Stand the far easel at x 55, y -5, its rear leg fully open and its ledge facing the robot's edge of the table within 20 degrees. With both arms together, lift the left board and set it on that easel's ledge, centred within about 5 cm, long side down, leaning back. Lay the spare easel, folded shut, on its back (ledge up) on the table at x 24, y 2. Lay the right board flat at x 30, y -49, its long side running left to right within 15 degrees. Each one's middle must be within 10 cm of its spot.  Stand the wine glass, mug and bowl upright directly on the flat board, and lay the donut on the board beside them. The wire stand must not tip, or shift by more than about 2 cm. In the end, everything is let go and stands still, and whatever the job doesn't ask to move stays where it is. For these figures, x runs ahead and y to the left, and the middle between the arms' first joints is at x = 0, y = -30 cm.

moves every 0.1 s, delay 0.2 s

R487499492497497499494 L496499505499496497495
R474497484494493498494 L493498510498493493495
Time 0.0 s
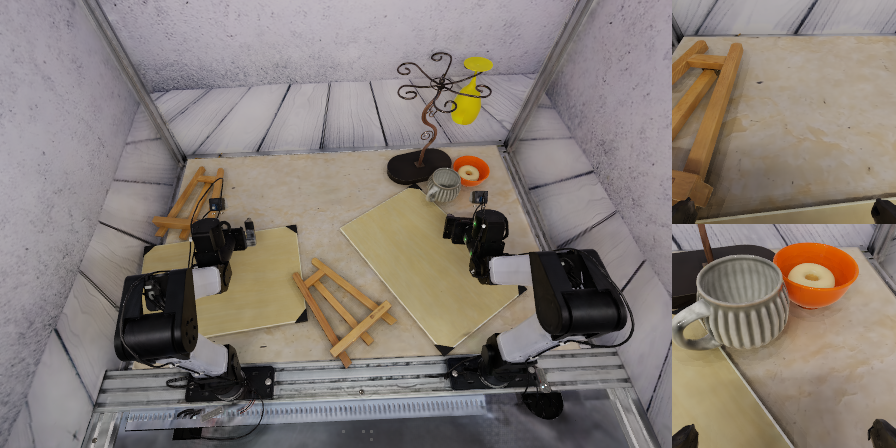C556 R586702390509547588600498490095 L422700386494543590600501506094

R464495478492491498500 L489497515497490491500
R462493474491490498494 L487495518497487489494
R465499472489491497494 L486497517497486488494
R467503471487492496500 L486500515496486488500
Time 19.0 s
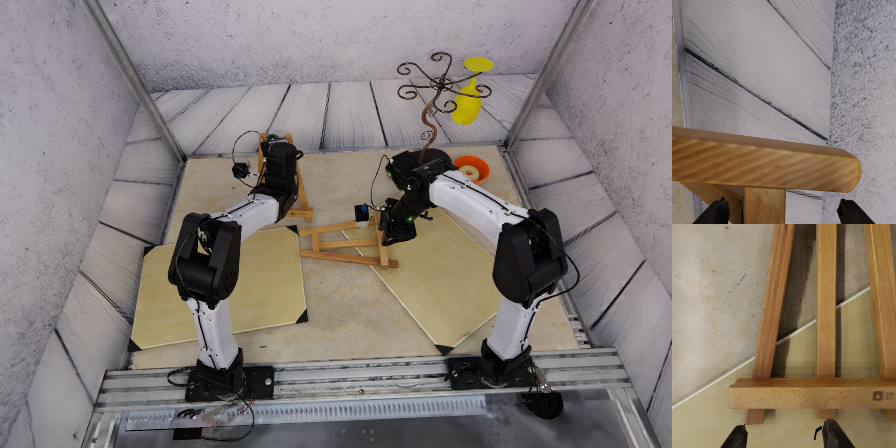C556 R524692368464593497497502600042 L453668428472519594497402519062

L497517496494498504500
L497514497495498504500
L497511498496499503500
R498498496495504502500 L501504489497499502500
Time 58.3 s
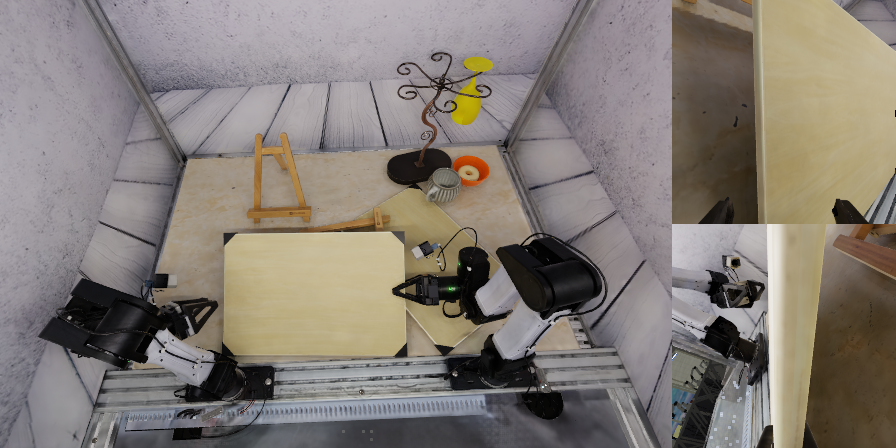C556 R530700335401511500510587548010 L421698325570534562566435462053

R500501503
R500501502
R500501502
R500501502
R501501503
R501501503 L509506510499501500500
R500501502 L518511521499502500500
R500501502 L517512522
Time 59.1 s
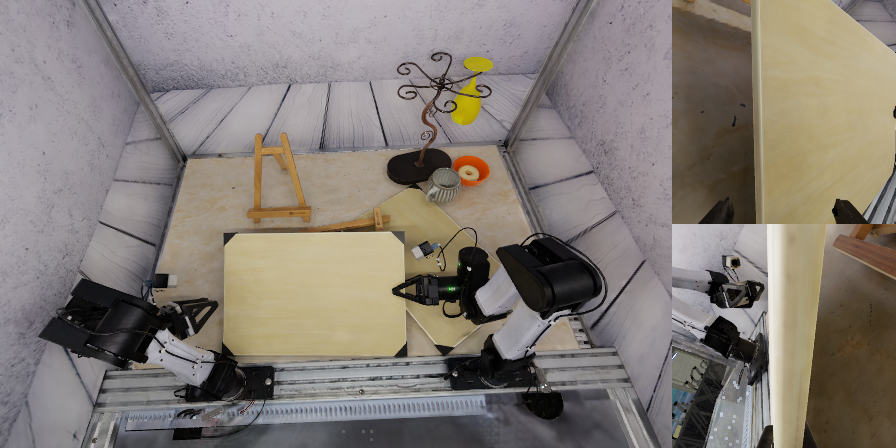C556 R530700335401511500510587548010 L422697325571534562565434462053

R500501502 L512513526501498501500
R500501502 L508513529502496501500
R500501502 L507512528503496501500
L507509523503496500500
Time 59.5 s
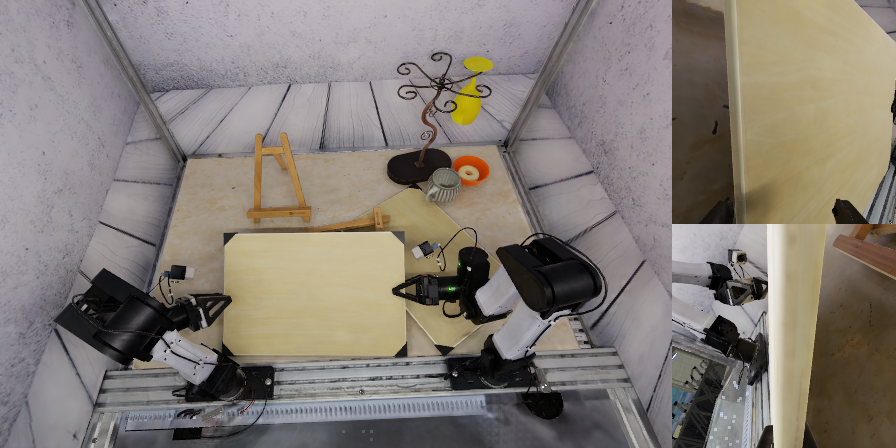C556 R530700335401512501510587548010 L429700330575536556562432461053

L500506518503495500500
L496503515504495500500
L495501512505496500500
L496500509505497500500
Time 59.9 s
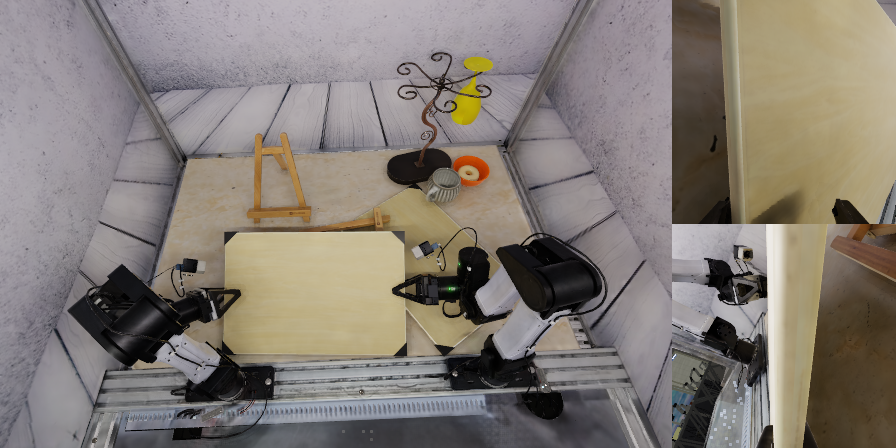C556 R530700336401512501511587548010 L432703335575538555562432462053

L497500508505498500500
L498500507505498500500
L498499507505498500495
L499500506504498500495
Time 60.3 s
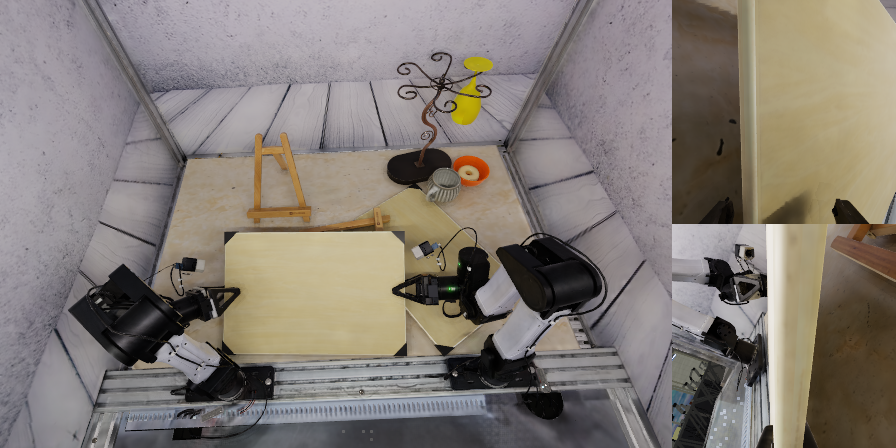C556 R530700336401512501511587548010 L431704336574538556563432463053

L499500504503499500492
L500500502502499500492
L499500501501500500492
L500500500500500500492
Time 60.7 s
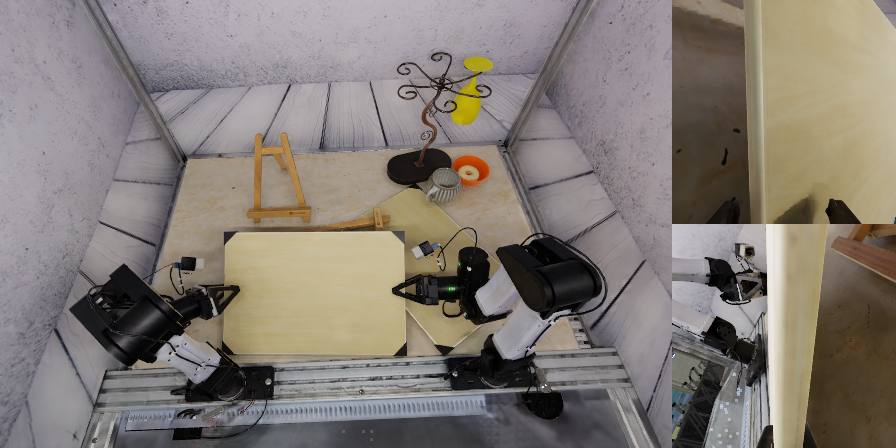C556 R530700336401512501511587549010 L431703337573536558564434461045

L500500500499500500492
L500500499499500500492
L500500499499500500492
L500500500500500500492
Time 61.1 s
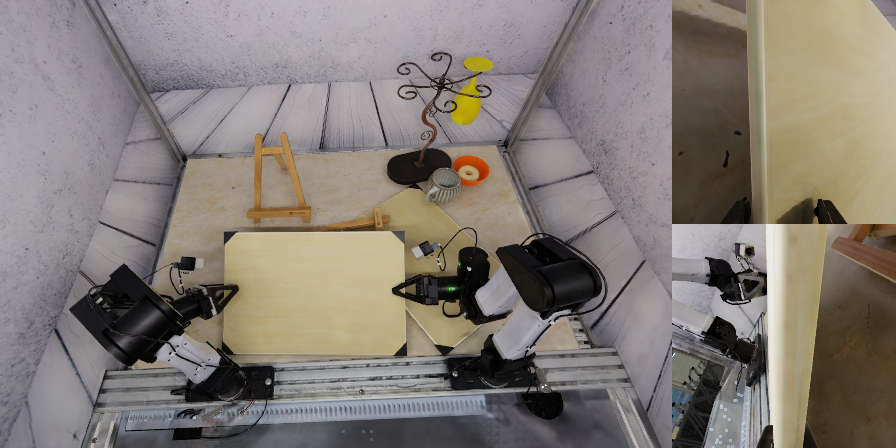C556 R530700336401512501511587549010 L431703337573535559564433461032

L499501500500500501492
L499501500500501501495
L499501500501501502495
R499485506500502499491 L497484504502501502506
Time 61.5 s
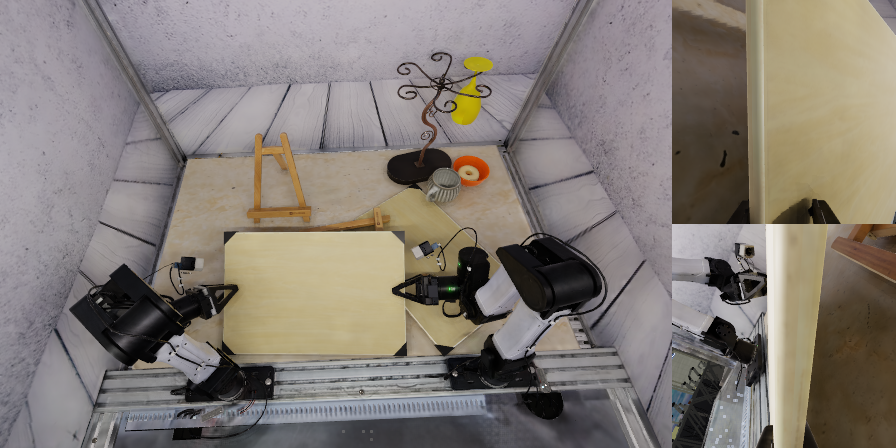C556 R530700336401512501511587549010 L431703337573535559563432462029

R498469511501504499491 L495467508503501502500
R497457521502504500491 L493454518504500501500
R497455529499503501491 L494448523503500500500
R495461537495502501491 L493455527501499498500
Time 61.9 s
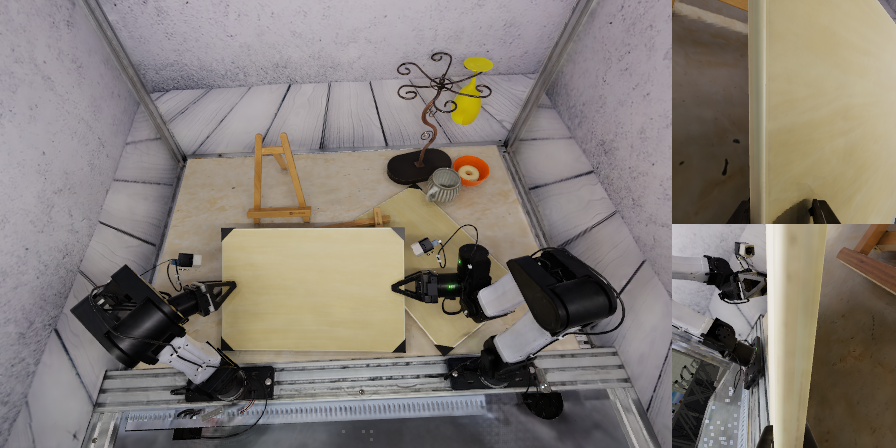C556 R529693338401512504512582557010 L430696341573533560565437457029

R494464540493502500491 L492461530499499497500
R494470540493502500491 L491467532499498497500
R494473541493502500491 L491470534500498497500
R496482533492502500491 L493478526500498497500
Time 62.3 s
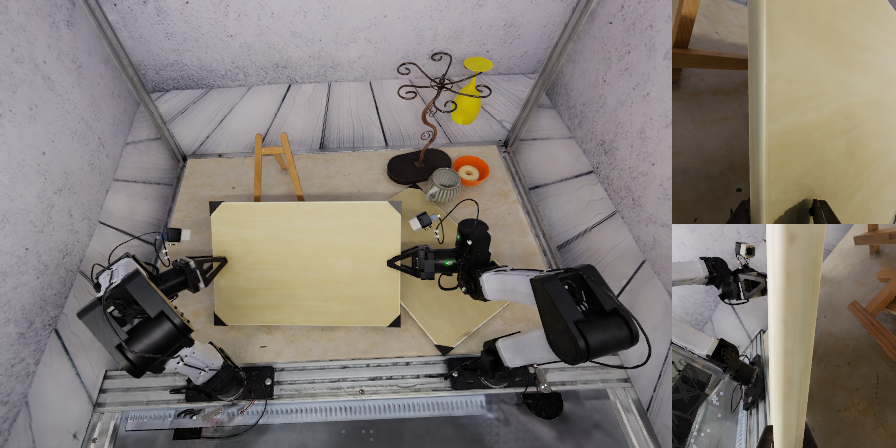C556 R526682348401511504511577563010 L427685350572531562565440453029

R495485534493502500491 L492481528500498497500
R494486536493503500491 L492482531501498497500
R495487534493503501491 L492483529501499497500
R493485537495503501491 L491480533502499497500
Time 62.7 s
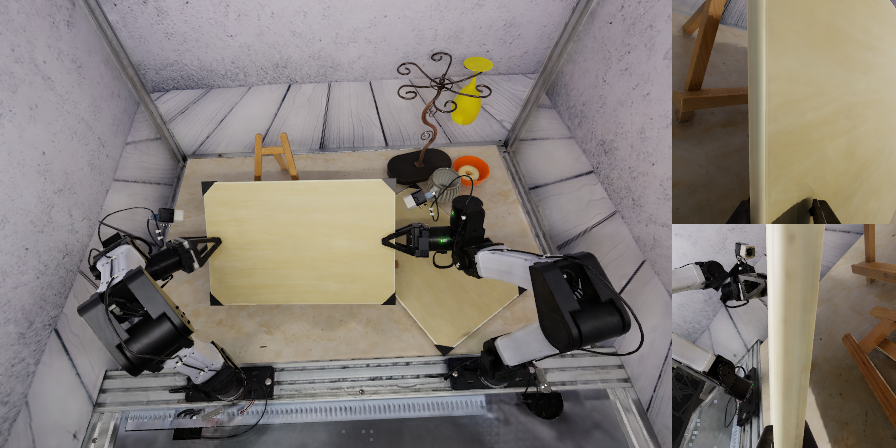C556 R523676358401511503511574566010 L424679359572528564566442452029

R492484540496503501491 L490479536503499497500
R493486537496503501491 L491481532503499497500
R492485539497503501491 L490481534504499497500
R492485540498503500491 L489481536505499497500
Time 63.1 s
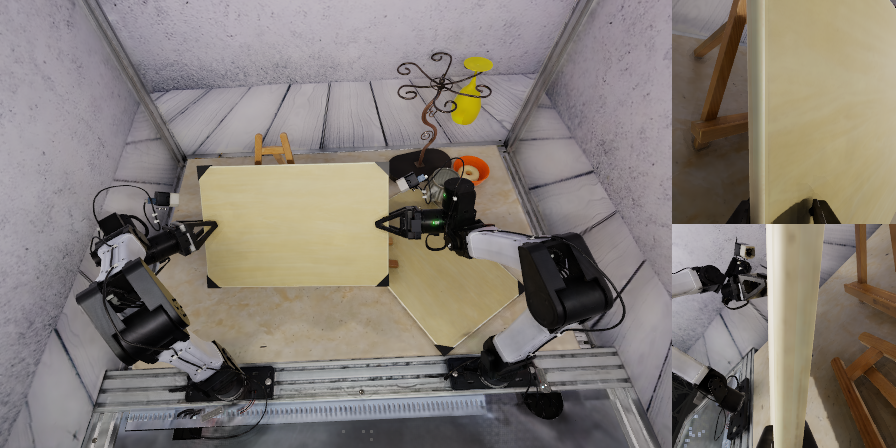C556 R519672368401511503510572569010 L420675369571526565566444450029

R493486537497503500491 L490482533504499496500
R492486539498503501491 L489481536506499497500
R491486541499503501491 L489480538507499497500
R492487538499503501491 L490481534505499497500
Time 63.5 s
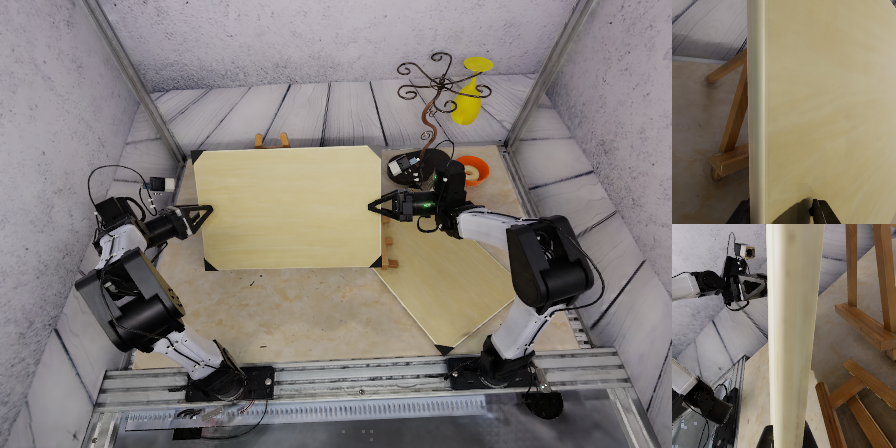C556 R516670379401511503510568572010 L416673379571522567566447448029

R490487539500503501491 L488480537507499497500
R490487541501503501491 L488478539508500497500
R491488537 L489479535507500497500
R490489539501502501491 L488479537508500498500
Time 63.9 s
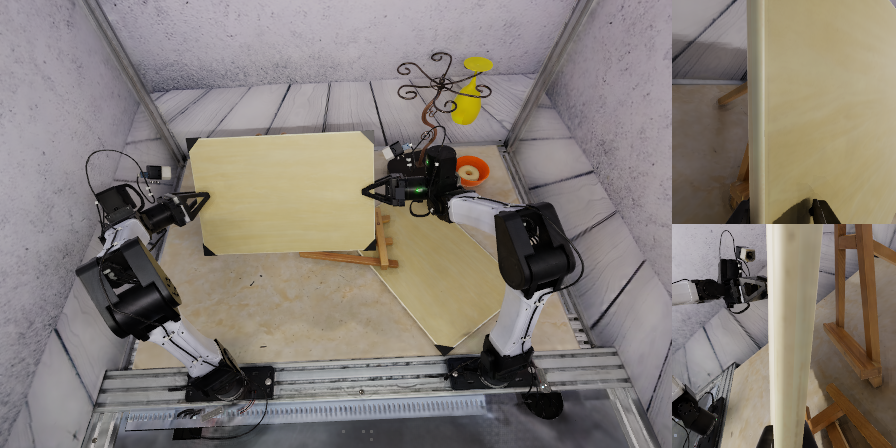C556 R512668389401511504510564576010 L413672389570517569567449445029

R489489540502502501491 L487478539509500498500
R490489536 L488478535508500498500
R490490536502502501491 L488479535509500498500
R491491534502502501491 L489479533509500498500
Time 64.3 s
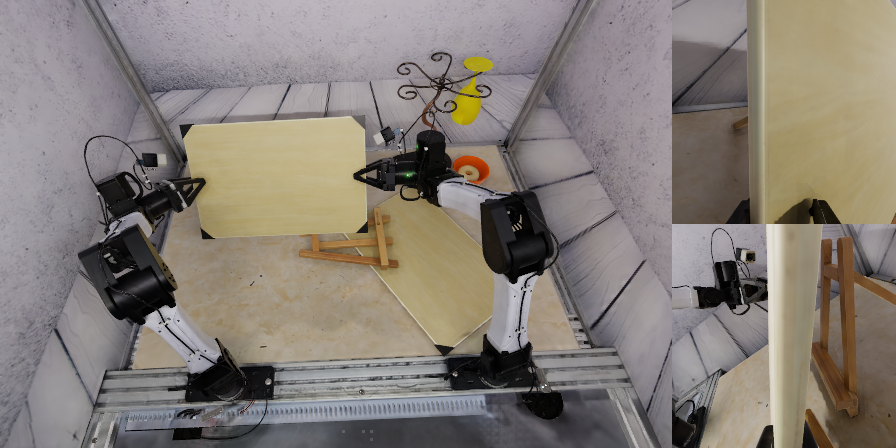C556 R506666402401510505509557582010 L407670402570511571567454441029

R490490534502502502491 L489478533510500498500
R495492525 L493480524507500498500
R496492520499502502491 L495480519507500498500
R496490519499502502491 L495479517507500499500
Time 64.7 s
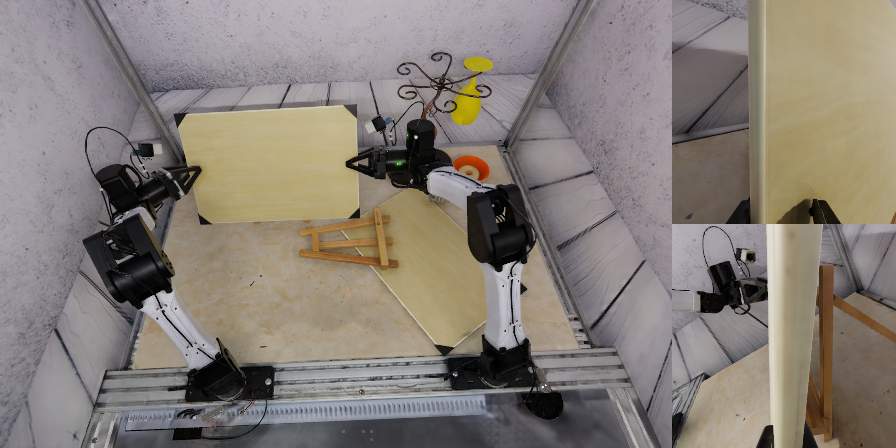C556 R503666410401509505509551585010 L403670410570506572567458439029

R496489520500502502491 L495479518508500500500
R496491518499502502491 L496481517507500500500
R498492515498502501491 L497483514506500500500
R499492514497502501491 L498483513506500500500
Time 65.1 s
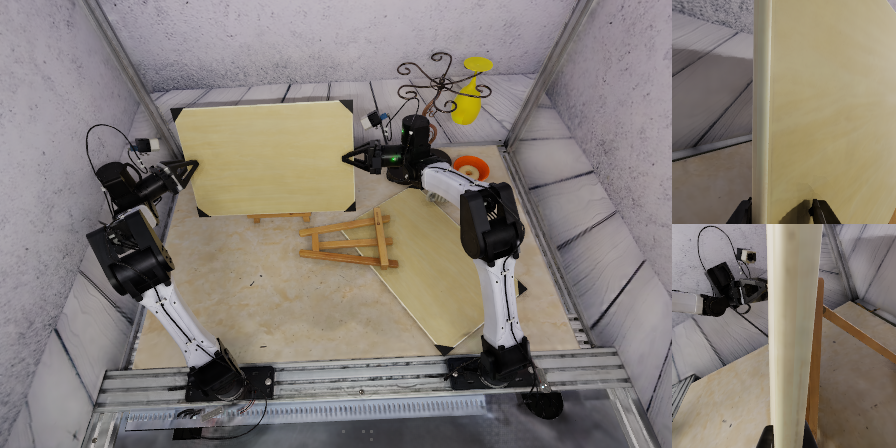C556 R500666415401509505509547588010 L401669414570502572566460437029

R499492514497502502491 L498482512506500500500
R499492514497502502491 L498482512506500500500
R499493513497502502491 L498483511506500500500
R500492510496502502491 L500483509505500500500
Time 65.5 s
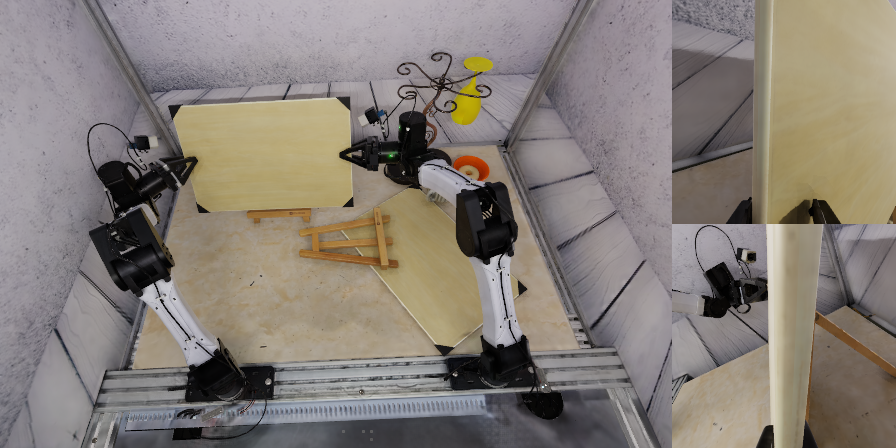C556 R499666418401509506509544590010 L399669418570500572566462436029

R502492508495502502491 L501483506505500500500
R503492506494502502491 L502482504504500500500
R503492506494502502491 L502482504504500500500
R503493506494502502491 L502483504504500500500
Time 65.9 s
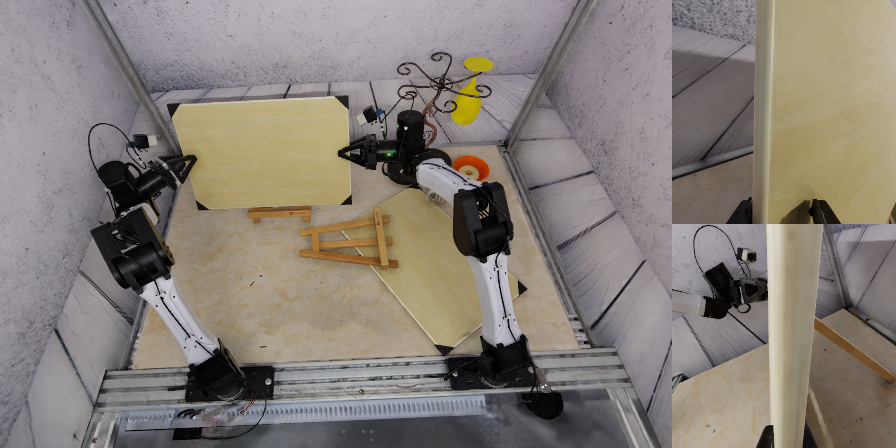C556 R498666419401508506509542590010 L398669419570499572566463435029

R503493506494502502491 L502483504504500500500
R503494505493502502491 L502485503503500500500
R503497504493502501491 L503490502
R503500504493502501491 L503494502
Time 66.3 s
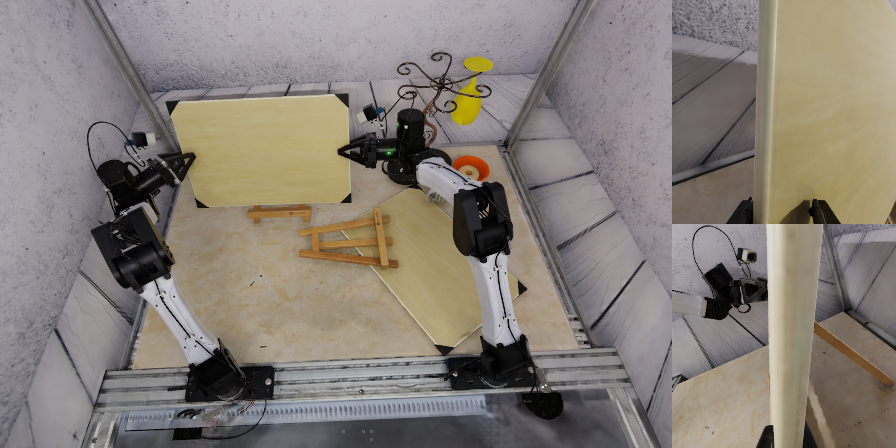C556 R498664420400508506509541591010 L398667420570497571566463434029

R503501503494502501491 L503496501
R502501503495501501491 L503497500
R502501503497501500491 L502498499502501502500
R501501502 L502498498502501502500
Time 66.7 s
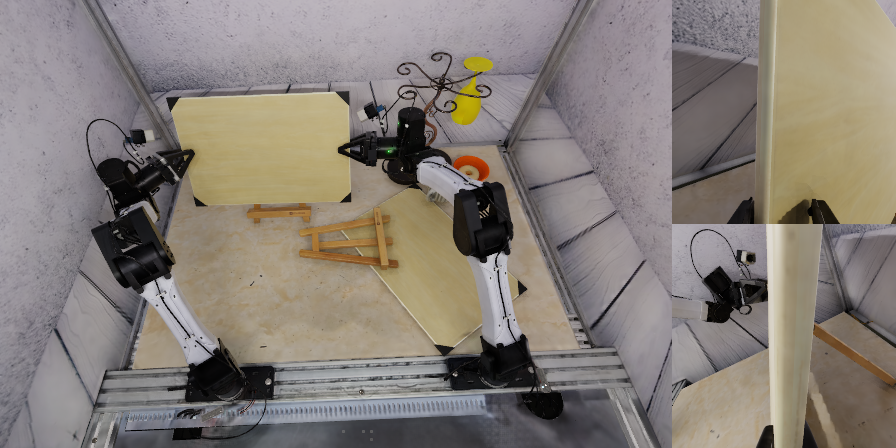C556 R498663420400507506509544589010 L398665420569496572566462435028

R501501501 L502499498502501502500
R502501501 L502499498502501502500
R502501501 L502499498502501502500
R501501501 L502499498502501502500
R501501501 L502499498
L502499498
L502499498
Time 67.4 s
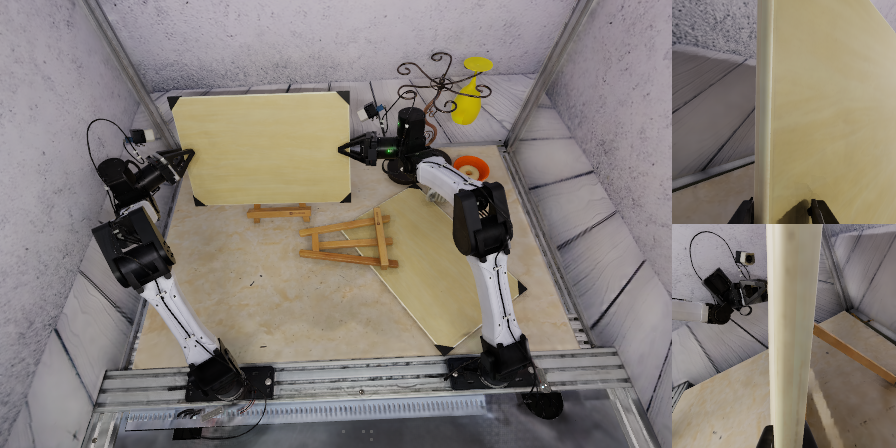C556 R498664420400507506509546589010 L398665421569496573566463435028

L502499498
R502505505 L503505501
R503508509498501500491 L503511504499501501500
R503514511 L504517506
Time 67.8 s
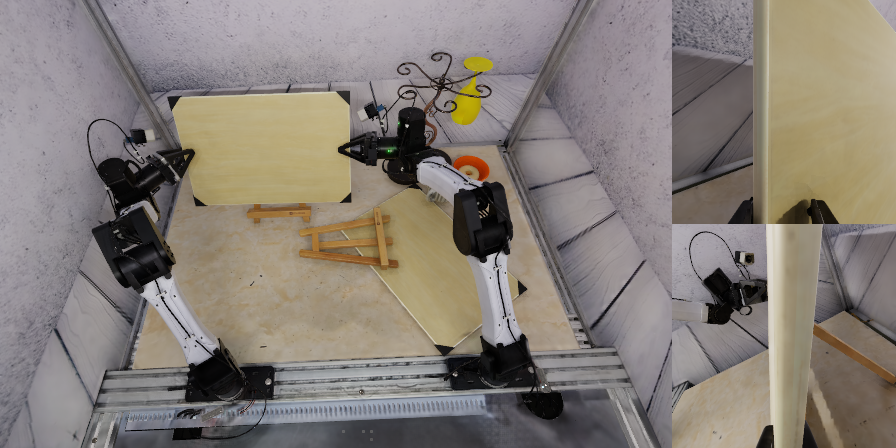C556 R498664420400507506509546589010 L398665421569496573567464435028

R503520510497501500491 L504522507
R502523507497502500491 L503526505498501500500
R501525504497502500491 L502528502497501500500
R500524500497502500491 L501526498
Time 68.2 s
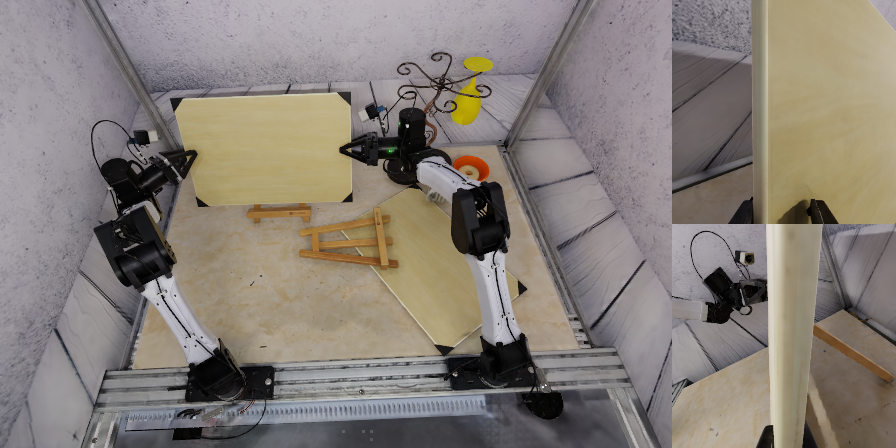C556 R499666422400507506508546589010 L399668422569497572567464435027

R500525497496502500491 L501528495
R500522497496502499491 L501525496497501499500
R499517499496502499491 L501521497
R499511500497502500491 L500514498
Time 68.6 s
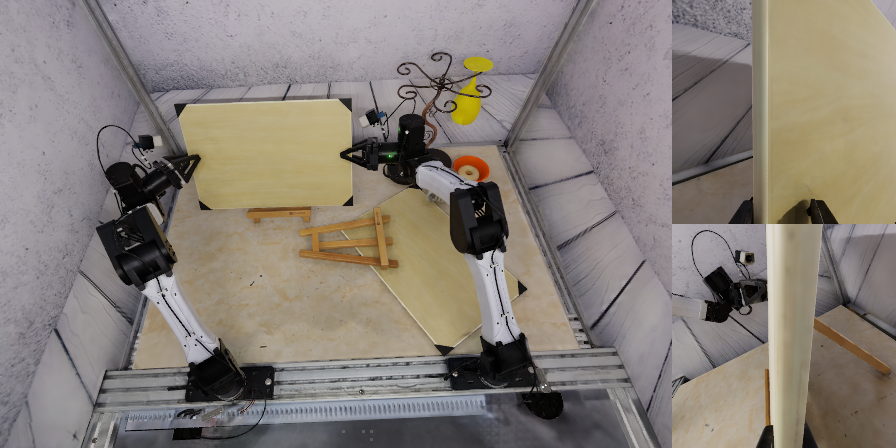C556 R500671422400507506508546588010 L400673422569498572567464435027

R499510500497502500491 L500512498
R499510500497502500535 L500512498498501500533
R499510500497502500535 L500512498498501499533
R497509492496497500525 L497513500497499498520
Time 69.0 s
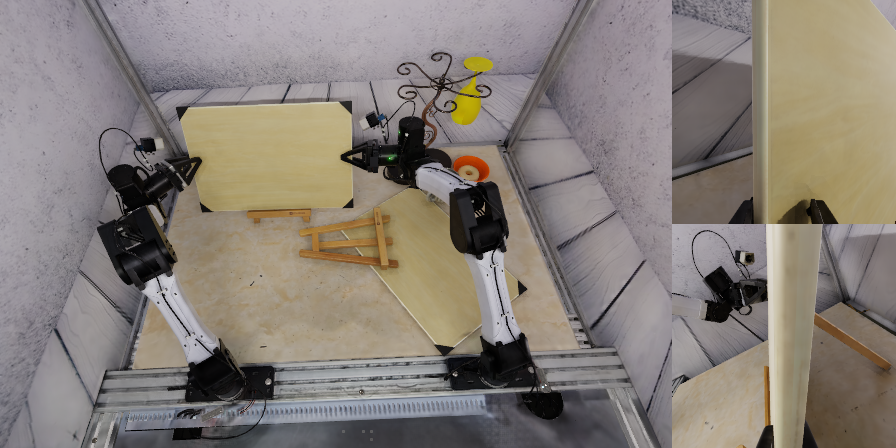C556 R500672423401507508511546588014 L400674421570498572566464434033

R491511475494486500500 L490514503495495497500
R487511469493483500500 L488514504494494496500
R488509470494483500500 L490513505494494496500
R489508472494484500500 L490511505495495496500
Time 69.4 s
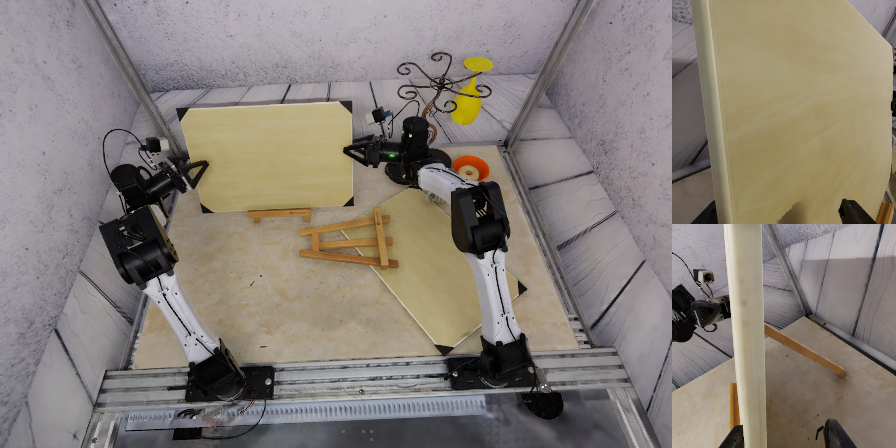C556 R503673430403507523524544587043 L404674420574498567563468429059

R501502473496485501500 L488507498496496497500
R515497475499486501500 L487502491497497498500
R528496470501492500500 L488497486
R537488466504498499500 L491491485
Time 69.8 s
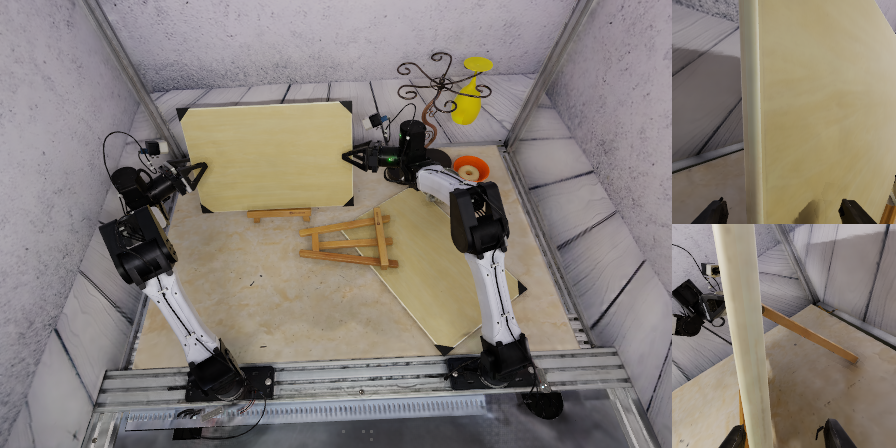C556 R502677427402510518521550584043 L401677420571499570565464433059

R538476466508501500500 L495484486
R533464473514504499500 L503473477503499502500
R528463478516505498500 L509462467503495504500
R527471479515506496500 L512452459504492505500
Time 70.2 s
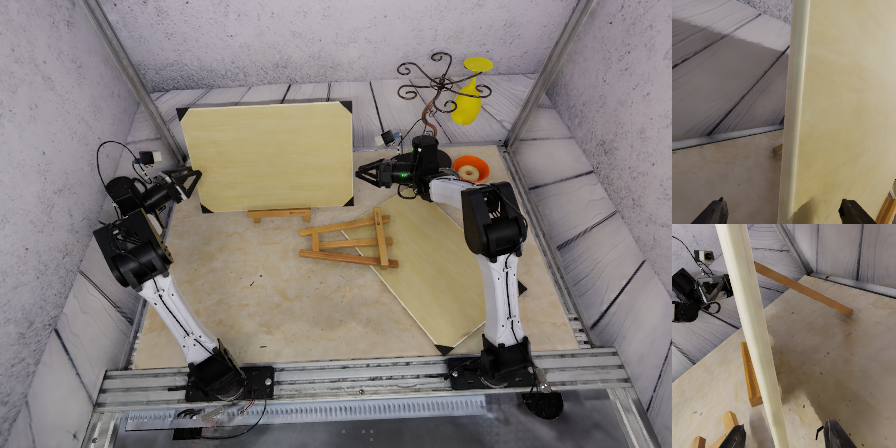C556 R513685419404517521527556578043 L397682416568500573566458438059

R520476485513503497500 L508451471507494507500
R523480488512504496500 L511458474506493509500
R525482488510505495500 L516472473502491508500
R529484484509507494500 L524479466498490507500
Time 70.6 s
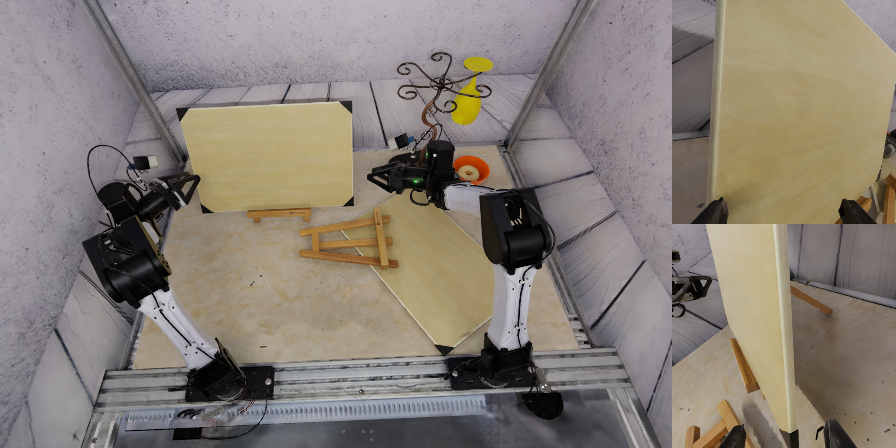C556 R520682414408521532538549578043 L400673406564502577571459443059

R522480487508504496500 L518478475501492507500
R522480489508504495500 L522478478501495509500
R524484490507504494500 L528485479499496509500
R528489487506506493500 L537490473496497509500
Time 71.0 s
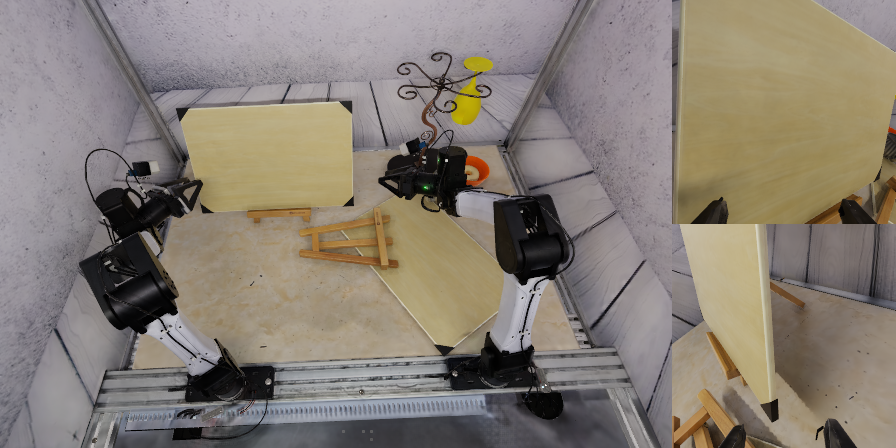C556 R529683411414527543551543575043 L405669396555507583578460452059

R522487489506503495500 L530487478498499509500
R522487491506503494500 L530489480498500510495
R522487492505503493500 L533495481496502510495
R527489491504505492500 L541500477494503510500
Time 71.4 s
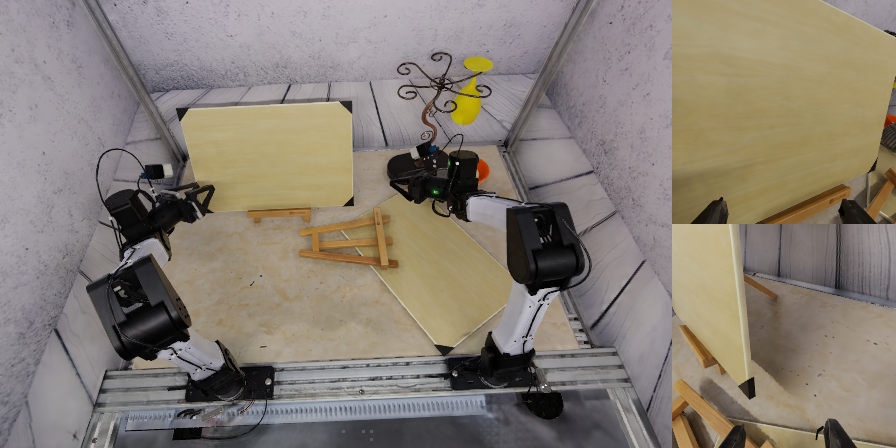C556 R537684409422534552562536570043 L414667390551515584582464456059

R521487492504503494500 L534497481496504508500
R521488493504502494500 L533498482496505509500
R522491495503502492500 L535502482496507510500
R526493495502504491500 L541504480495509512500
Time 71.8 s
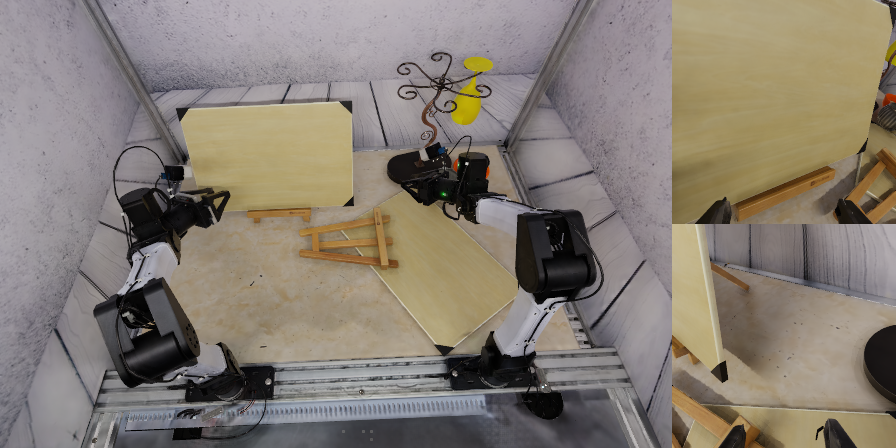C556 R546684409432541560572528563043 L426668385552525581584467456056

R519490495503502494500 L534499483498508510500
R520490496502502493500 L532500484498509510495
R523491499502502491500 L534501485498510511495
R526492500501503490500 L537500486498511511500
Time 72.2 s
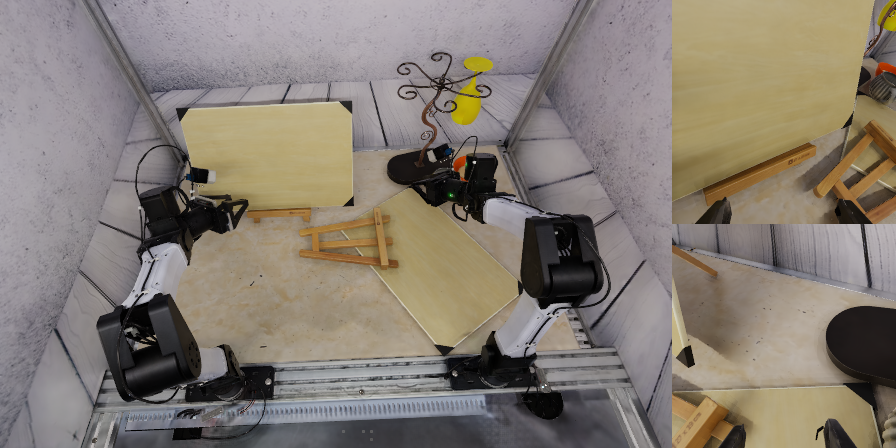C556 R554687409442549565580521556043 L437671380556536574583471452054

R529490505501503488500 L542497486499514512500
R530485510501502486500 L541494489501515513500
R525481513503501488500 L534491492502514512500
R526486515501500487500 L534495493502515512500
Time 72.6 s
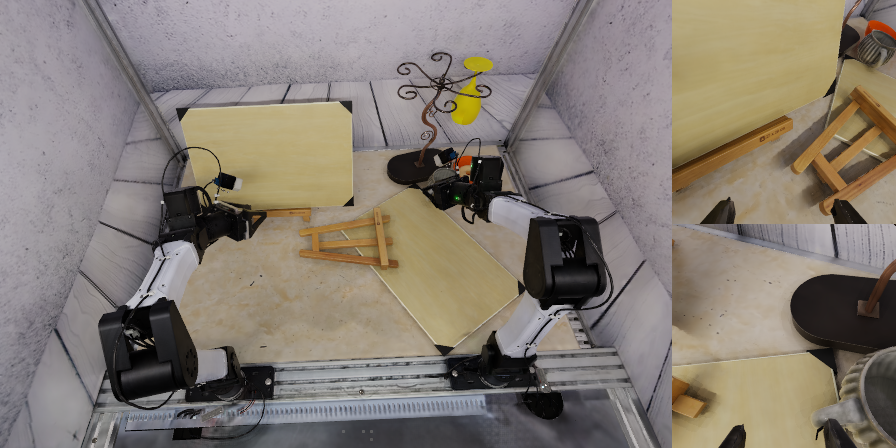C556 R563691409454560566586512549043 L448677377560547564579474445051

R527497516497500485500 L535500493501516513500
R521500514496499488500 L530501495501514510500
R521504516494498487500 L533502495501515511495
R522507517493498486500 L535502496501516511495
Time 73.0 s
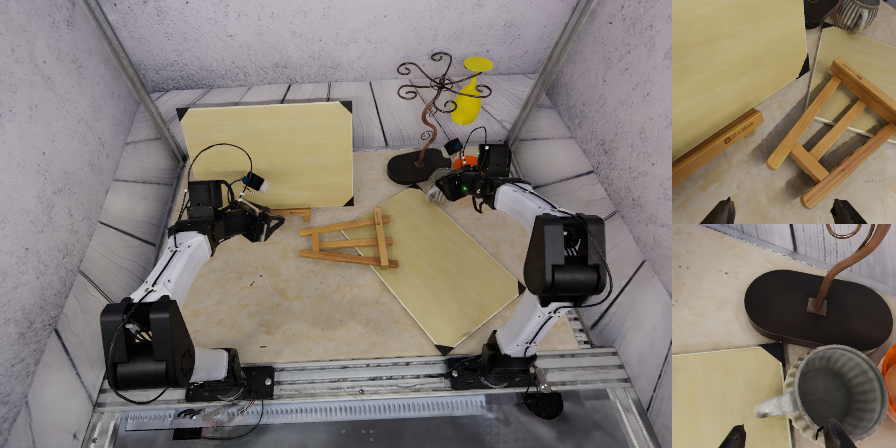C556 R572688414468567568589497545043 L459679374563557552572481433051

R517503516495497489500 L528498498502514509500
R516504517494496488500 L532499497502516510500
R516506518492495486500 L533502497502517511500
R511502518494495490500 L526499500503514509500
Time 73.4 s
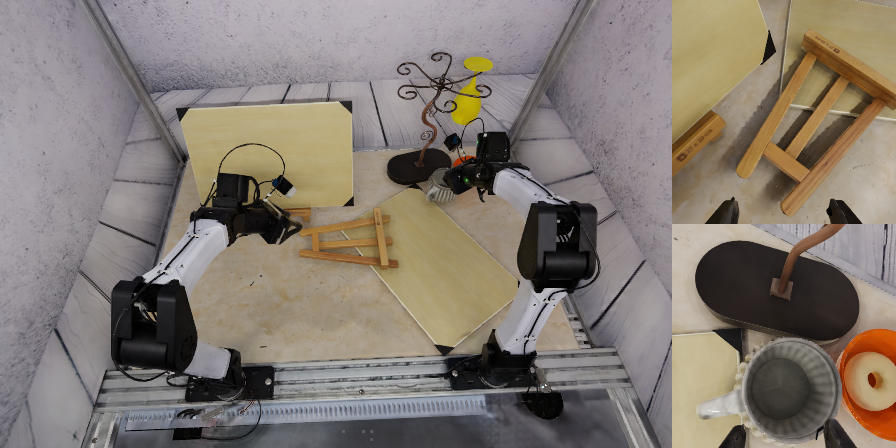C556 R579691419482575563589484543043 L469684373564566540563486423047

R510507521493494490500 L531502498502516510500
R510512522491494489500 L532505498502517511500
R506508521494494493500 L537507501502520513500
R500506510496494498500 L541510499501522514500
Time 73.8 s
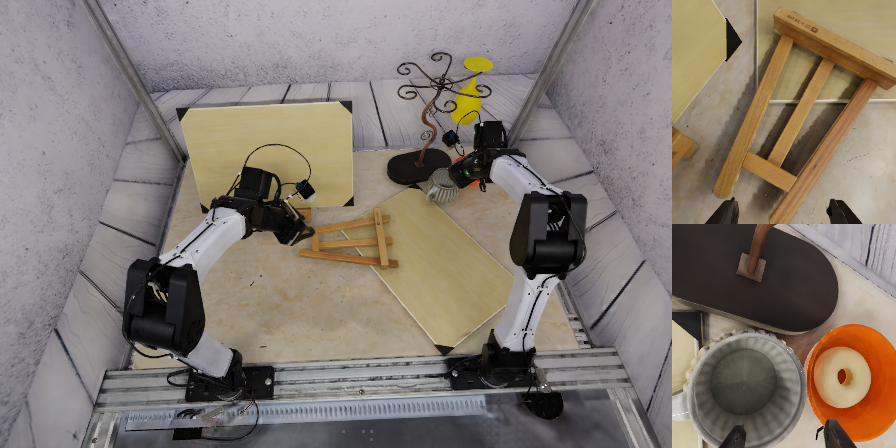C556 R584694426495582558585473545043 L478688373561574529552491415047

R493502499497495502500 L537512500501522515500
R491496502500495504500 L534513500501521515500
R490494505502495505500 L530513500501521515500
R490493507502495506500 L525512499500520514500
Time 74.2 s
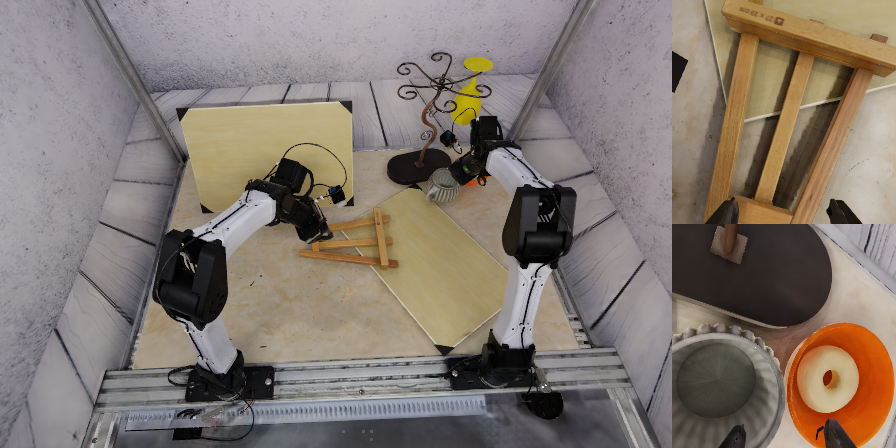C556 R587697428502585552582469548043 L490695374553583515533496406047

R489493506502496506500 L518507499500516511500
R491495505502496506500 L513505498500512508500
R493501502500497504500 L510503498500509506500
R496504500500498503500 L511502499500507504500
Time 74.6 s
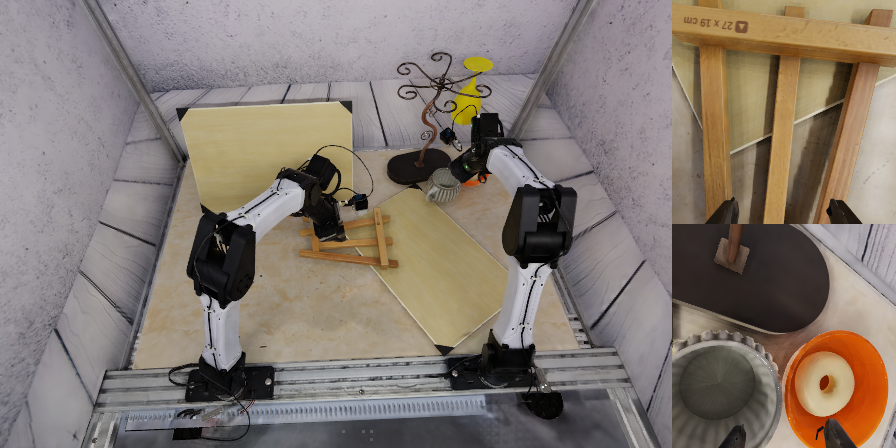C556 R586695429499584554581469549043 L498702376542590505516498401047

R499503500 L512501500500506502500
L512499500500505501500
R501501500 L511498500500505500500
L512497500501505500500
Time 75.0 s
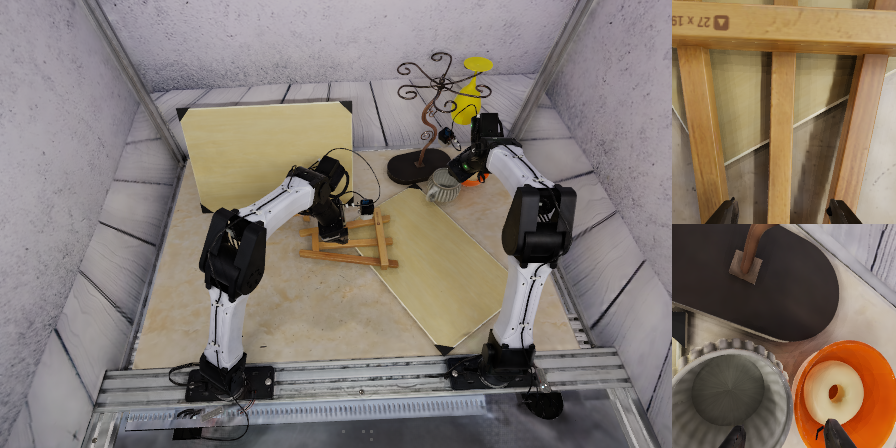C556 R584695430495584554581472552043 L499706377536593502510498400047

L512497500500505500500
R502501500 L512496499500504500500
R502501500 L510495499500503499500
L507493497
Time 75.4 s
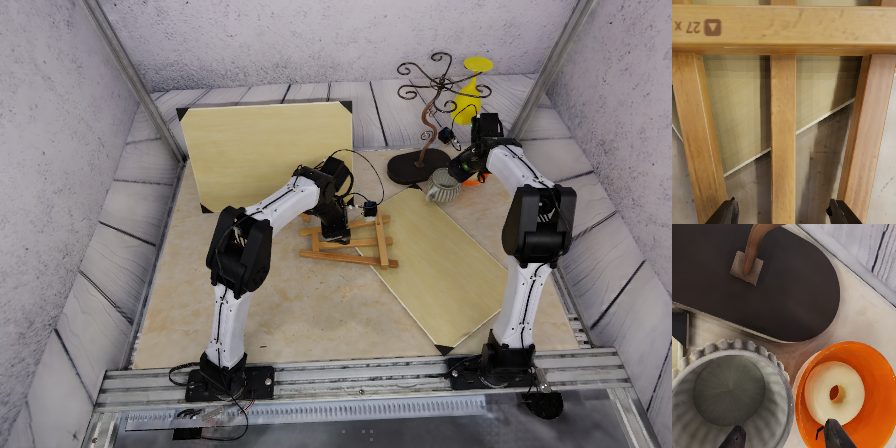C556 R584695430494584554581472552043 L501707378535594501507499400047

L507492497
R500502499 L507491498
L507491498
L507491498500502498500
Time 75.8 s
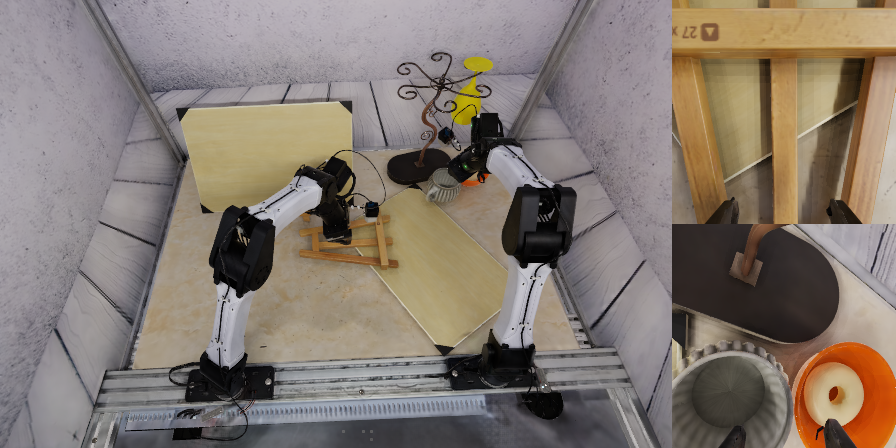C556 R584695430494584554581472552043 L501708378534594501506499400047

L507492498
L505495497
L503498497
L501499498
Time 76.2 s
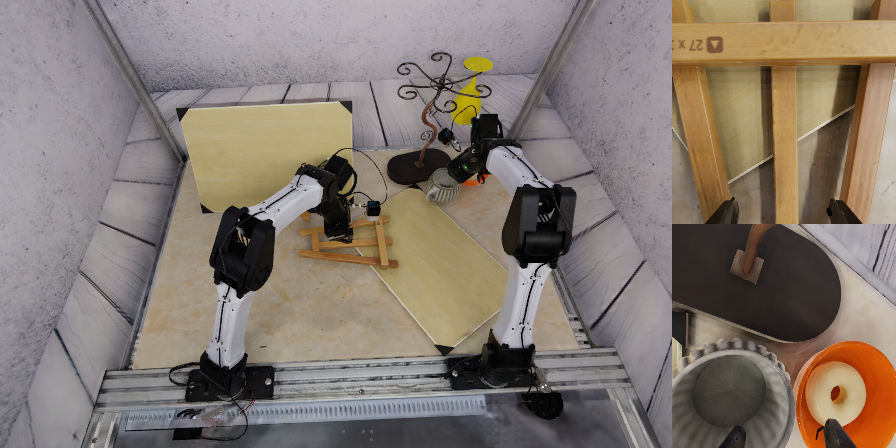C556 R584696430495584554581472552043 L503706378534594501505499400047

hold
hold
hold
hold
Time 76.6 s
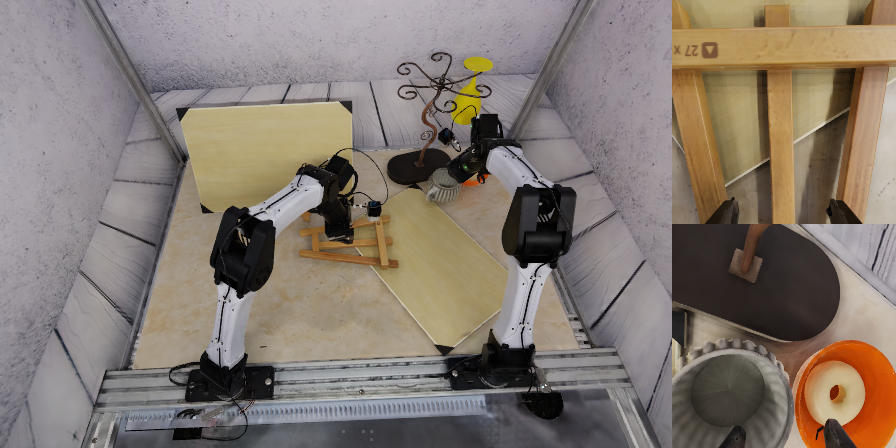C556 R584696430495584554581472551043 L503706377535594500504499400047

hold
hold
R500500499500492501500
R499500497501484501500
R496501498501477502500
